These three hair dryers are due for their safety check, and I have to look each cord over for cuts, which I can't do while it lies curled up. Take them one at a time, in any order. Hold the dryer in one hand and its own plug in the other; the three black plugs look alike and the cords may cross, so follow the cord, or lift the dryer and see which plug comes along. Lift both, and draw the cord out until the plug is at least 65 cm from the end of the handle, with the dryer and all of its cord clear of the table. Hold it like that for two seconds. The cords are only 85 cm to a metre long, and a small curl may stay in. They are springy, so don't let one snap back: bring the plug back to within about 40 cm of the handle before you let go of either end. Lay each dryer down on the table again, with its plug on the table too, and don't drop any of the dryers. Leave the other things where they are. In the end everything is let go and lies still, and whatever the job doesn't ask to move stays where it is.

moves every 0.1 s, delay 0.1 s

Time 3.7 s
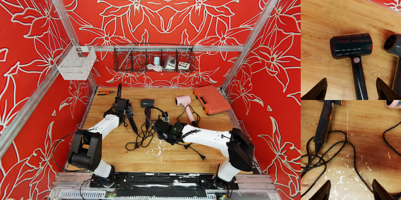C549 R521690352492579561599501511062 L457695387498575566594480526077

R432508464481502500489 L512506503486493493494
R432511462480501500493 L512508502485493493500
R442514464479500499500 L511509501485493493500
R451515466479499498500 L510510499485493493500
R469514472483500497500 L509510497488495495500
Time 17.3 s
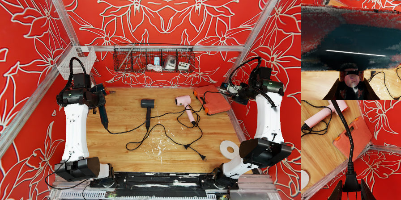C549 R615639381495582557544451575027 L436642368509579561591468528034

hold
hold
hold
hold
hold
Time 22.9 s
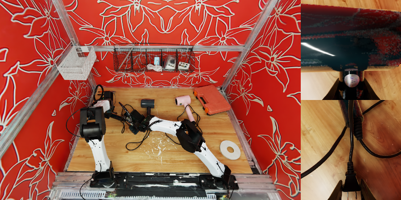C549 R469714372450580533561505579027 L419716401469588536533474591034

R502507499 L499504492496499501490
R503504501 L500503494
R503504501 L501502496
R503504501 L501502497
R503504501 L501502498
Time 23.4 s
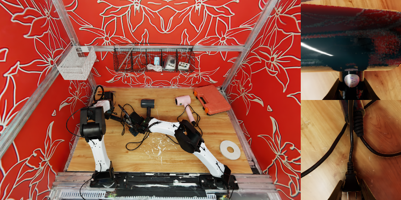C549 R468716370450581532560505580027 L418716399467588533532478592034

R503504501 L502501499
R503504501 L502501499
R503503501 L502501499
R503503501
R503503501
R503503501
R503503501
R503503500
R502503499
R502503499
R503503499
R503503499
R502503499
R502502498499500499522 L501501499500500499525
R502502499499500499522 L501500499500500499525
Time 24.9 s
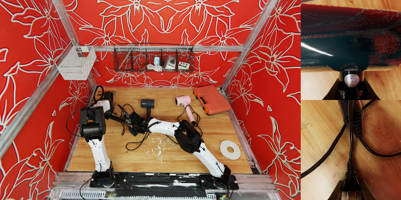C549 R468716371451581533561504579028 L418717399466588533532478592036

R502497499499500499519 L502495499500500499522
R499488498 L503488501
R500475497 L505475501
R500463497 L506462502
R501446496 L509445503504501500500
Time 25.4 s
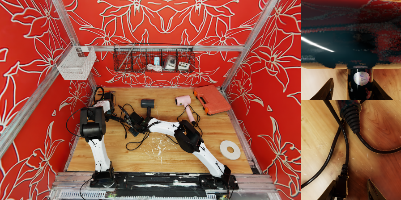C549 R470717370455583532562503578047 L418717395467590528531482593058

R501428497502498504500 L512432505505501500500
R508415495503499507500 L519432505505505501500
R515404493503499508500 L524440503503509501500
R530405487502501507500 L532456501501521503500
R543417481499502504500 L537466503500532504500
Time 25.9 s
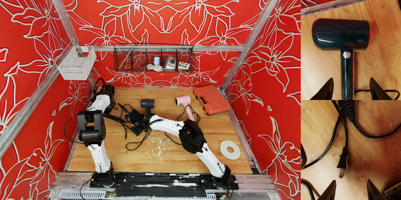C549 R477707366462588528563502578047 L425698396468589533536479591058

R560439476496503500500 L543473506500537505505
R569454474495504499500 L548480509500539504505
R573464472495503499500 L553486512500537503500
R571465471497503502500 L554490514501535503500
R567464472499502504500 L555490515502531502500
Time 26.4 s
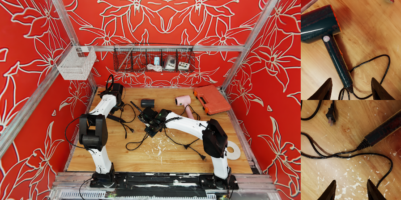C549 R504696355474594522567501574047 L442693395478589540570486570062

R565467472499501505500 L555491516503529501500
R564471472500500506505 L555492516504527501505
R565476472499499505505 L556493519504526500505
R566481471499499505500 L557495520504525500500
R565484471499498505500 L558497522503524500500
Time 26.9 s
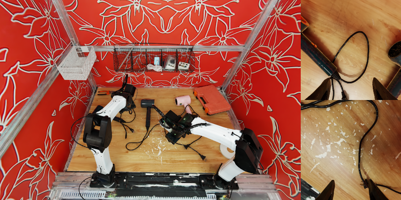C549 R536692343482597517572501569052 L461693394489589544590490543067

R566488469499498504500 L559499521503524500500
R566491468499497503500 L560499521504524499500
R566495468499497502500 L560500519503525499500
R566499467498496502500 L560501519503526499500
R558502470499495502500 L556501519504523499500
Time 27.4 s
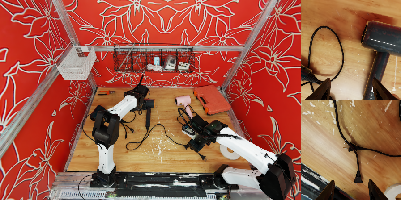C549 R567693331488598513577502564052 L481696396499590543598493516067

R549504472499493502500 L551503517504521498500
R532504479501490504500 L541502515504514498500
R520504485503489505500 L533500515504509497500
R505500493505489506500 L523496514504506496500
R496497498506490506500 L517493513504504496500
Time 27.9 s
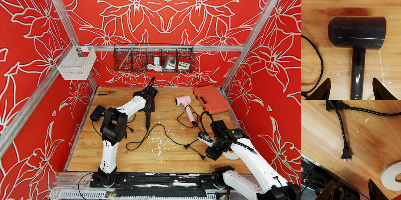C549 R587697321491599506578503562052 L494701397505591542600495499067

R491494503507492506500 L513492512504504496500
R491494504507495506500 L513492512504504496500
R491494504507496506500 L512493511504504496500
R491494504506497506500 L512493511504503496500
R493495503506497506500 L511494510504503497500
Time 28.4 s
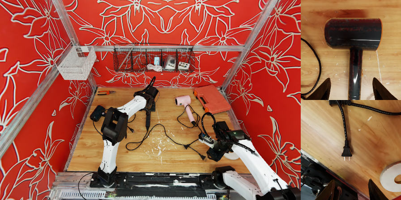C549 R588697320489599507575504566052 L496700398506590543600494498067

R495497503504498504500 L508496507503502498500
R497499502502499502500 L505499503
R499500502 L503500500
R500500502
hold
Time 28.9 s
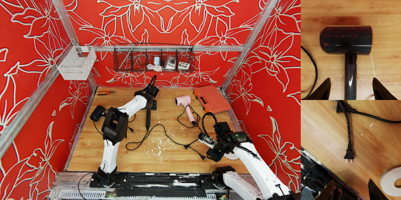C549 R586695321485598510573504568052 L498699400509589546600492495067

hold
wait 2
R497509500500502500500 L498508501
R495518500 L498514503
R492535501500504500494 L498531506499500500495
R491545503501506500494 L496546507499501500495
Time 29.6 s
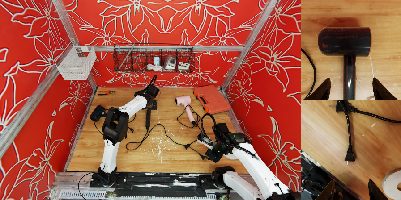C549 R585700320485598509573505568051 L499700402510588547599491495066

R492543507503506500500 L495550506
R495535512504505500500 L495545507
R497522516506504500500 L496528509
R498515515506503500500 L497516508
R499507512505502499500 L497509504
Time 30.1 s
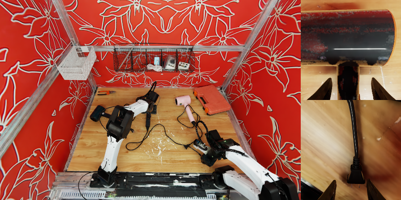C549 R583715319484599507575507565047 L499715404510589545599492494062

R500503508504502499500 L496507501
R500501506503501499500 L494508498
R501501503 L493509496
R502501501 L493509496497499501500
R502500501 L493509496497499502500
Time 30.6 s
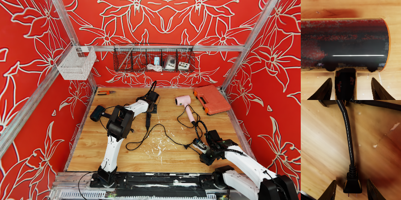C549 R582717321484598511576505565047 L500715405512587547599491493062

L494508496497499501500
L495506496
L497503496
L498501498
hold
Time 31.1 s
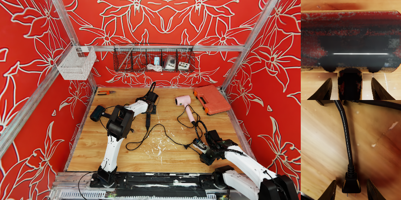C549 R583717321485598511576504564047 L499717405511588546599491494062

hold
hold
hold
hold
hold
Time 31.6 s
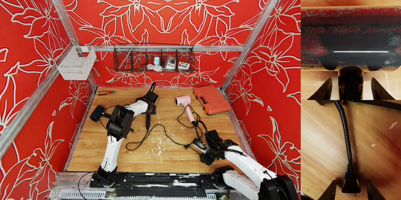C549 R583717321485598511576504564047 L498718404510589545599492494062

hold
R499500500500500500460 L501499501501500500460
R500500500500500500460 L501499501501500500460
R500500500500500500474 L501499501501500500460
R500500500500500500474 L501499501501500500468
R500500500500500500474 L501499501501500500468
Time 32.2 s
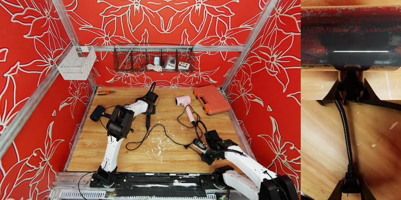C549 R583717321485598511576504565027 L498718404510589545599492494033

L501499501501500500468
R500493500 L501492500
R500486500 L501485499
R501468504502499499490 L498467497501498499490
R501452509505497498490 L496450494502496498490
R502434519511493495490 L490425487504493496490
R504426524513490492490 L485402482508490493490
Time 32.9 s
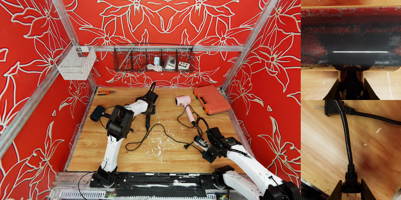C549 R583707324486598516576501565027 L497717401508591541600493496033

R507426532514488490490 L481386481513487490490
R509429538514488489490 L476382479516485488490
R510436547514487488490 L468395473515484489490
R510440554514487488490 L462412467511484491490
R511442561516487488490 L457427461509484492490
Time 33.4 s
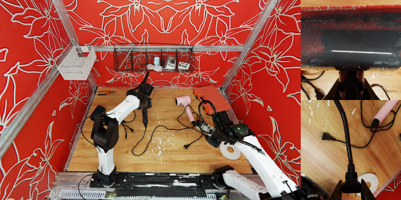C549 R583677339490593535566479573027 L490684392511586549598483508033

R510442566518487489490 L456432459508484493490
R509442571520486489490 L454433456510484492490
R509442577522486489490 L454431456511484492490
R508448573518488492490 L458437459511488494490
R507453567513492494490 L462444462509492496490
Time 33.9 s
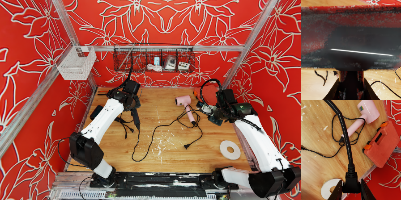C549 R585657364495586550551459576027 L474663377509583555593474524033

R505462552509495496490 L471456471507495498490
R503471539506496498490 L479462479506497498490
R502484520503497499490 L489467489507499498490
R503490510 L495469495509500497490
R501494505 L498471498510501497490
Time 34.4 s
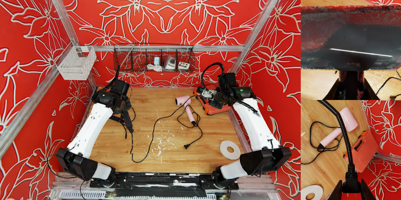C549 R587646380497582557545450574027 L465656368506585553591474531033

R501495505 L499470500511501497490
R501493506 L498470501512501498490
R501493507 L498469502512501498490
R501494507 L498472502511500498490
R500497505 L499479504509500499490
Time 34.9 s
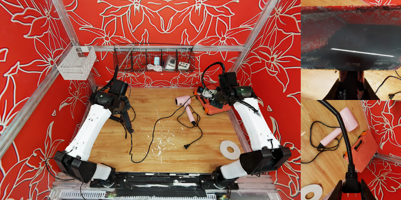C549 R587645380496582557544450575027 L464652366508583556591471529033

R500499504 L500492505505500500490
R500499503 L500500506
R500498503 L501503506
R500498502 L500503505
R500499501 L500504504
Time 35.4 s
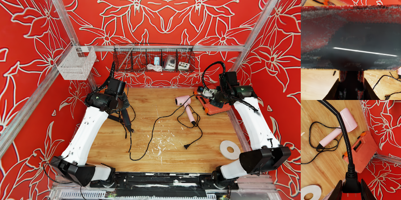C549 R587645381496582557544450574027 L464647367509578562591468527033

L501505502
L501505501
L500505500
L500504500
L500504499
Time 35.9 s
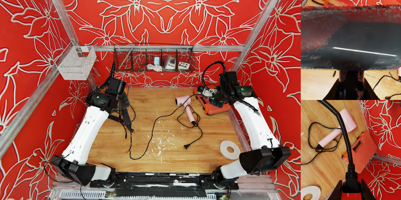C549 R587644381496581558544449574027 L464647368509578562591469527033

L500503499
L500503499
hold
hold
hold
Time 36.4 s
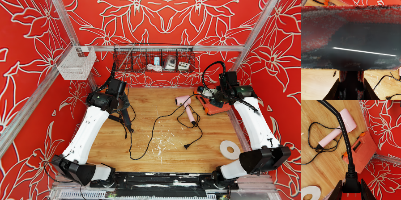C549 R587644381496581558544449574027 L464648368508579561591469527033

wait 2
R508498500 L492498500
R516497500 L484496500
R530493500 L470492499
R539489499 L462489498
R543487499 L458485495500504499490
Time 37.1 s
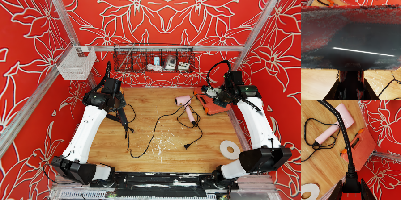C549 R595643381497581559547449572027 L457648369505579561590470532033

R542491498498496500490 L460481493501506499490
R534496498497494500490 L468479493502508499490
R528499497496494501490 L475480494502509499490
R518500497496494501490 L485485495501510498490
R512500497497494501490 L491489497500509498490
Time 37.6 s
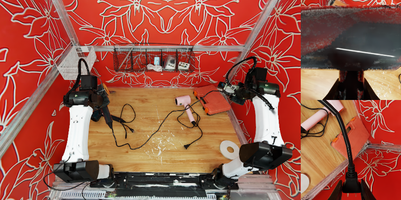C549 R614638381499580560548448571027 L437644369502579561589471535033

R504502497497495501490 L500492498500508498490
R499503497497496502490 L507493498500508498490
R496503498497497502490 L509492498501507497490
R496503498497497502490 L508491498502505497490
R497504499498498501490 L507491499502504498490
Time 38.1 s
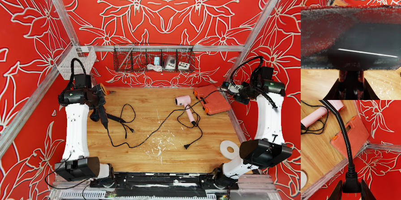C549 R616637381497580559545448573027 L434644369505580560590471532033

R498504498498498501490 L507491499502504498490
R499504499 L506492499502503498490
R499504499 L504496499501503498490
R499503499 L502499499
hold
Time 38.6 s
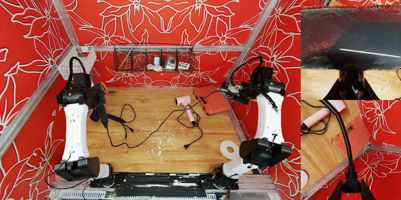C549 R616638381495581558545450574027 L436642368508579561591469528033

hold
hold
hold
hold
hold
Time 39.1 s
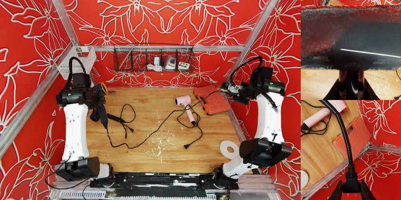C549 R616638381495581558545450574027 L436642368509579561591468528033

hold
hold
hold
hold
hold
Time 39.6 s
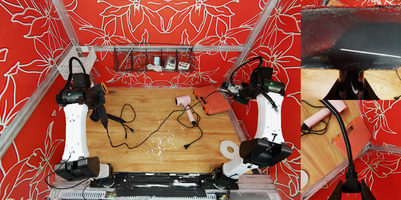C549 R616638381495581558545450574027 L436642368509579561591468528033

hold
hold
hold
hold
hold
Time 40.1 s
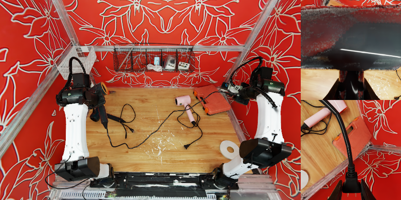C549 R616639381495582558545450574027 L436642368509579561591468528033

hold
hold
hold
hold
hold
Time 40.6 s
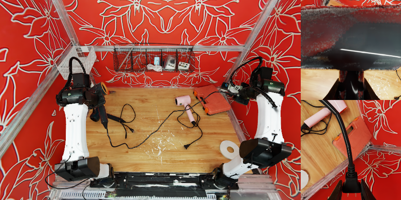C549 R616639381495582558545450574027 L436642368509579561591468528033

hold
hold
R494499496 L506500503
R487498491 L511500507
R473498481500502500490 L522501514
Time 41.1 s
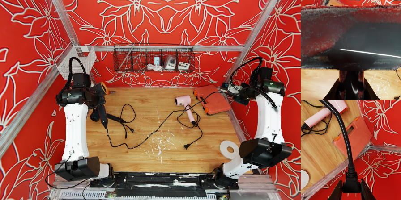C549 R615639380495582557545451575027 L436642368509579560591468528033

R461497475499503501490 L532502521500500501490
R448499465496506502490 L542505528500501502490
R444503458493511504490 L546506533500501503490
R443512452489515505490 L546509535500501503490
R445518449486518505490 L546512535500501504490
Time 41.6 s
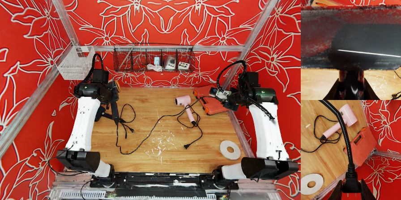C549 R594637369492582556544452576027 L453644376513581557594472520033

R449524449485521505490 L544517534500501505490
R452529449484523505490 L544520533500502505490
R456535450484525505490 L543526533500503505490
R458538451485526504490 L542530532500503505490
R460543455486527504490 L540536530500504506490
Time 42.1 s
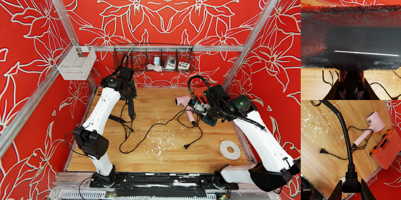C549 R564648347490591540557472577027 L476656389514585551597478510033

R461547458487527505490 L539540529500505506490
R464554463487527505490 L535545527501506506490
R464559468487526505490 L532550526501506507490
R464564473487525507490 L527557522500507508490
R463569476487524509490 L524566519499508509490
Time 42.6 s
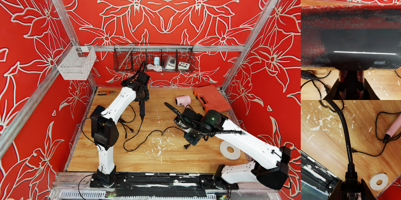C549 R551668331493596525573487567027 L490672398515586548599483500033

R466573480489521509490 L520573515498508508490
R467575483491518509490 L516575512498508508490
R471569489495513507490 L512567510500505506490
R475562493498508506490 L510559508502502504490
R479549498501505505490 L507547506503500502490
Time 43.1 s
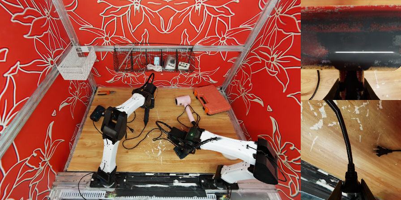C549 R544698322492599513586500551027 L497700402513590542599490490033

R483542501502503504490 L504540504503499502490
R487533503502502502490 L502532503503499502490
R490527503 L500529501502499502490
R493520502 L499524498
R496516500 L498521496500499503490
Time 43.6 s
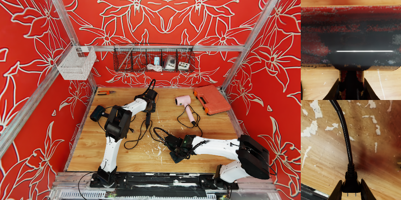C549 R540712321488598514587504548027 L499712404515588544599489489033

R499512499 L497517495499499503490
R501510499 L497515494499499503490
R502509498 L496514493499499504490
R504508498500500496490 L496514492498499504490
R505508497499500496490 L495514491498499504490
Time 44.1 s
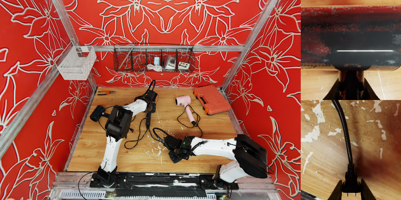C549 R538714322485598515587506548027 L500714405515587546599488489033

R505507497499500496490 L495514491498499504490
R505507497499500496490 L495514491498499504490
R505506498500500496490 L496511492498499504490
R504504499500500497490 L497506495498499503490
R503501500 L498503498
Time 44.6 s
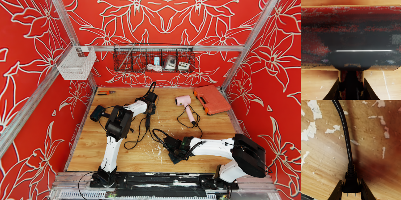C549 R538716321487598514587504548027 L499717404513588545599491489033

R503500501 L498502498
R502500501 L498501498
R502500501 L499501498
hold
hold
